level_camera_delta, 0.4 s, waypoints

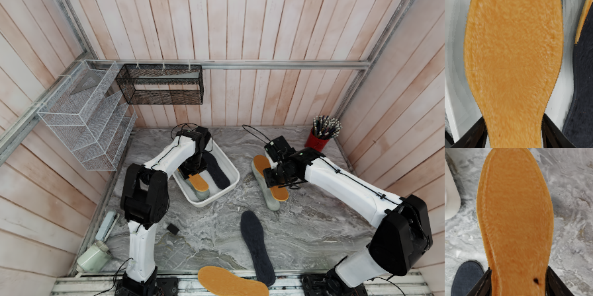R 198 664 389, -4 94 34, 97 -4 22, 56. L -130 724 448, -16 98 8, 82 9 57, 57. Camera 801, 0 77 63, 100 0 0

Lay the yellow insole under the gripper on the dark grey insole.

R435479548512483508460 L499514512510500495460
